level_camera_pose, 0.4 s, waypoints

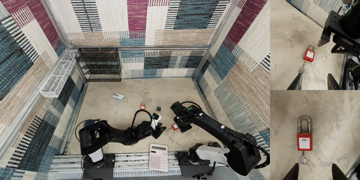R 305 780 307, 16 98 12, 40 4 -91, 52. L 171 746 293, 87 30 38, 48 -41 -78, 40. Camera 884, -1 77 63, 100 2 0
R576695327516598512540504409052 L543687323587530538548459422040

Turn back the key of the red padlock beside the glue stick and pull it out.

R581691314518598507540499408052 L537688321585537537551461423040
